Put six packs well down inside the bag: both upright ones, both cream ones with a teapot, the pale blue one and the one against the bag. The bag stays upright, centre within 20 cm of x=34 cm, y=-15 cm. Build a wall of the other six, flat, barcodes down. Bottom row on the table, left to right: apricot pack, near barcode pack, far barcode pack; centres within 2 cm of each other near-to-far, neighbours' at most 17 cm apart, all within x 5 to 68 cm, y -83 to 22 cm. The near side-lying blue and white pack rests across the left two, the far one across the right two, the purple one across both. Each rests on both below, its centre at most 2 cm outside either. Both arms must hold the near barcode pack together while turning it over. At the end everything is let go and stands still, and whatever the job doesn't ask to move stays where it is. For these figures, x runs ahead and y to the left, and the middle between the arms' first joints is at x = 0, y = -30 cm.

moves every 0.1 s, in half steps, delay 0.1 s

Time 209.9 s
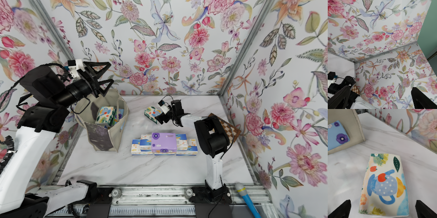C550 R489674385431552550559502580094 L447565352564498576525406476094

L499492497
L498496499
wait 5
R493504510502504501500
R484508519505506503500
R470538530506506501500
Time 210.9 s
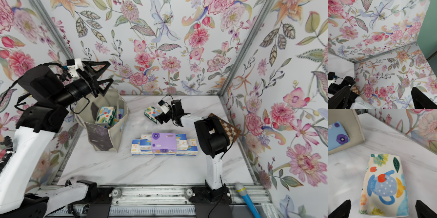C550 R489672386431551551560502580094 L447564352564498577525406476094

R456576534502504501500
R455606531
R464622522491504496500
R479594514491504496500
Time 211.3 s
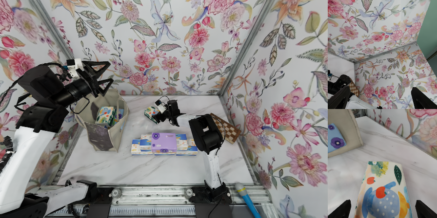C550 R482681390430550551559501580094 L447564352564498577525406476094

R486562515496504498500
R492538512
R496536509
R496542503
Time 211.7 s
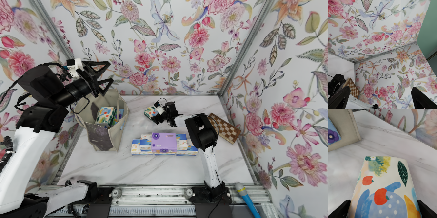C550 R481683392430550551560501580094 L447564352564498577525406476094

R498546499495504497500
R498548499495504497494
R498548499495504497494
R499542497495504497487
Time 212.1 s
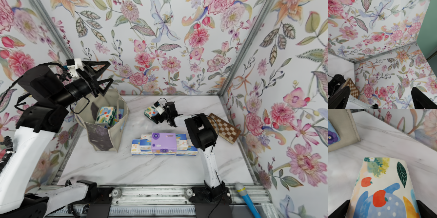C550 R481685392431550552560501580089 L447564352564497577525406476094

R501524498496502498487
R500508500498502499487
R503508499498500499487
R501508498498500499487
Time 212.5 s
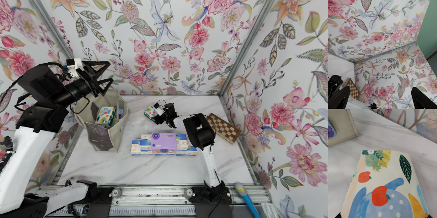C550 R480688392431551552561501579077 L447564352564497577525406475094

R501506498498500499487
R501506498498500499494
R501506498499500497494
R501506498499500497494
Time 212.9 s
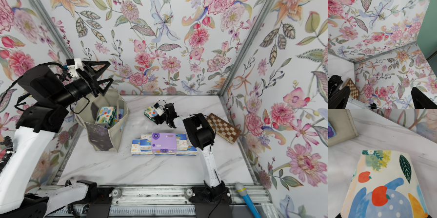C550 R480688392431551552561502579077 L447564352564497577525406475094

R501506498498500499504
R501504498
R501504498
R501504498
R501504498
R501504498
R501504498
R501504498
R501504498
R501504498
R501504498
R501504498
R506504492493500496500
R509504487489500495500
R504458488486502502500
R500410491486506511500
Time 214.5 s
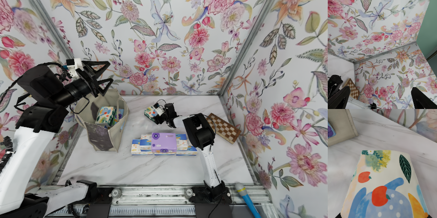C550 R480688392432552551561502579077 L447564352564497577525406475094

R491360487479508530500
R481314488479512547500
R471280490480512564500
R465258494483510574500
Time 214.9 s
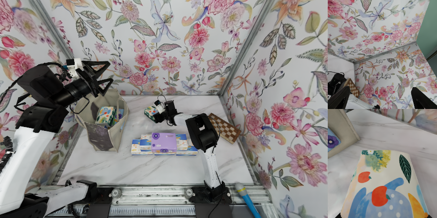C550 R480678390430554548566523571077 L447564352564497577525406475094

R464254487483508579500
R467256481480506580500
R471256477480502580500
R473248473485498580500
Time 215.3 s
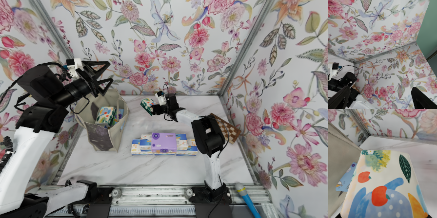C550 R476656388421539546561554558077 L447564352564497577525406475094

R474240467488496579500
R478234460488492577500
R482232451490488578500
R486232444491486576500
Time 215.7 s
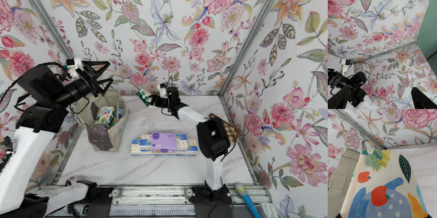C550 R472633387413521544542580544077 L447564352564497577525406475094

R492236436490484573500
R496236431491482572500
R503236426491482572500
R509238419494482571500
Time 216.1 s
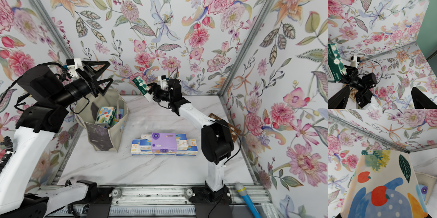C550 R469610383409502540515594530077 L447564352564497577525406475094

R514244413497482568500
R515248407504484564500
R500278384509484554500
R484308362513486545500
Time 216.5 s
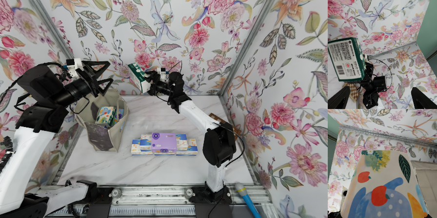C550 R466588376408484536490598518077 L447564352564497577525406475094

R485348372517488533500
R495380397521494526500
R520410438520500519500
R530430466517506515500
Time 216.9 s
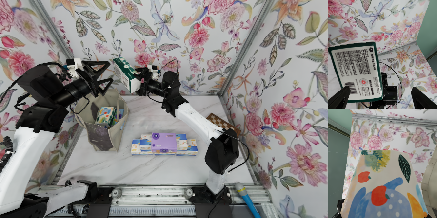C550 R458577361407476528480597517077 L447564352564497577525406475094

R536432473517506515500
R535428470519506516500
R535426470519504516500
R534424468520504514500
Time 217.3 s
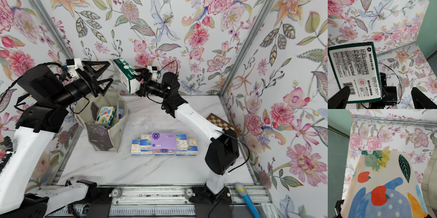C550 R459578362408476530480597516077 L447564352564497577525406475094

R532426467520502514500
R528436471518502513500
R519460485513502509500
R506492501
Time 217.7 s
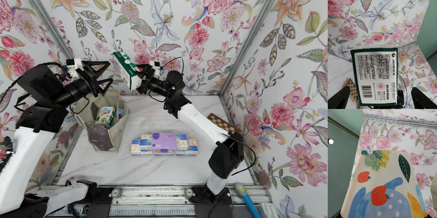C550 R463566357410466528473593526077 L447564352564497577525406475094

R496516512
R491524513494500495500
R490522511494500495500
R490520511496500496500
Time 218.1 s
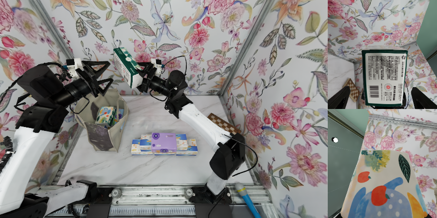C550 R464566357410465528473592527077 L447564352564497577525406475094

R490520511496500496500
R493518510
R493516510
R495512506
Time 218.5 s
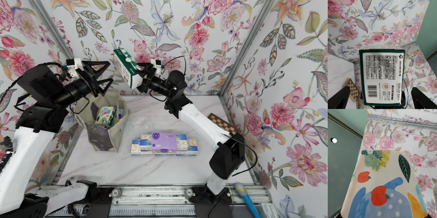C550 R463567358410467529474593525077 L447564352564497577525406475094

R496506503
hold
R501494498
R501494498
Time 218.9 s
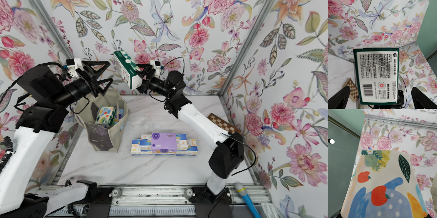C550 R463569359410468529475594524077 L447564352564497577525406475094

R501494498
R501494498
R501494498
R501494498
R501496498
R501496498
R501494498 L503500508500504500500
R501496498 L505500516499508497500
R501496498 L510502538496508498500
R501496498 L517506560493508496500
R501496498 L522508555493508496500
R501496498 L521510539493506496500
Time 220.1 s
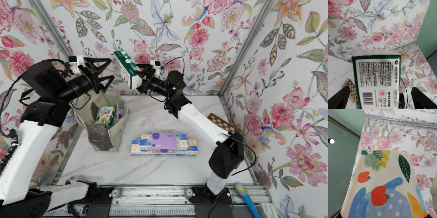C550 R463569359410468529475594524077 L448564358566498575525406476094

R501496498 L516504517497506496500
R501496498 L513492506499506497500
R501496498 L510492503
L509496504
